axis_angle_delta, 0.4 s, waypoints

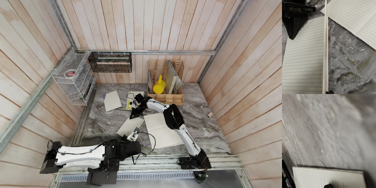R 337 139 17, -34 70 -63, 26 -57 -78, 0. L 138 108 131, 69 -29 -66, -54 -81 -21, 1. Camera -113 68 884, 63 -2 -77, -2 -100 1

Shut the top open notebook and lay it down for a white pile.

right position: 0.2 -0.7 -1.2; rotation: -0.90 -0.36 -0.24 3.9
left position: -0.3 0.9 0.0; rotation: -0.79 0.55 -0.27 25.2; gripper: 0.0
